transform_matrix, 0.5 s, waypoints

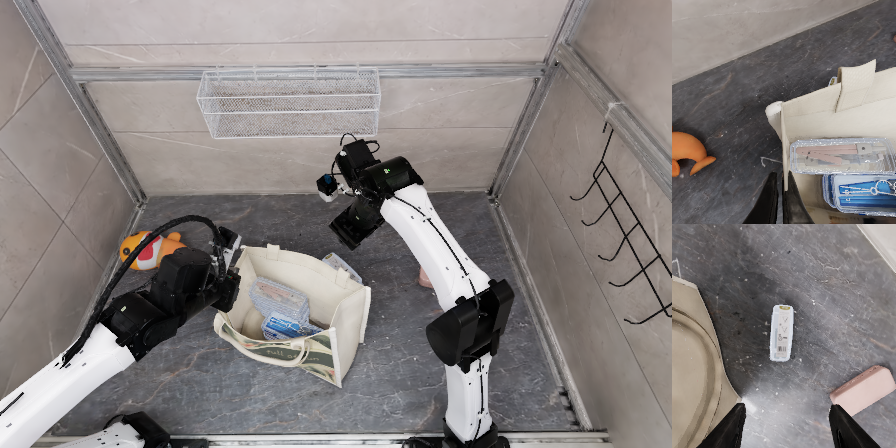R 382 -96 258, 33 19 -93, 70 -71 11, 62. L 294 153 235, 76 -24 -61, -39 -91 -13, 3. Camera -130 -61 886, 65 0 -76, 0 -100 -1
right matrix: 0.634 0.700 0.330 0.382 0.683 -0.706 0.185 -0.096 0.363 0.108 -0.926 0.258; gripper: 0.062
left matrix: 0.519 -0.394 0.759 0.294 -0.340 -0.910 -0.239 0.153 0.784 -0.134 -0.606 0.235; gripper: 0.003

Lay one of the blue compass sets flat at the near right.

right matrix: 0.483 0.841 0.244 0.236 0.769 -0.540 0.340 -0.032 0.418 0.023 -0.908 0.303
left matrix: 0.519 -0.395 0.758 0.294 -0.340 -0.909 -0.240 0.153 0.784 -0.133 -0.607 0.235; gripper: 0.000
